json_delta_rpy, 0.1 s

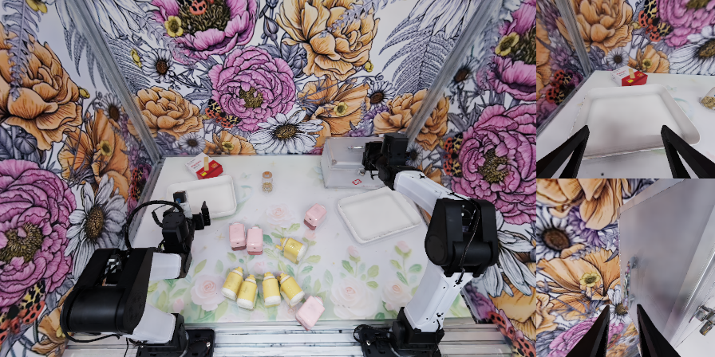R 580 -320 206, 91 -1 -42, -41 1 -91, 35. L 389 323 116, 95 11 -28, 11 -99 -1, 93. Camera -62 58 798, 65 -1 -76, -1 -100 0

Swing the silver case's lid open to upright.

{"right": {"grip": 0.36}}
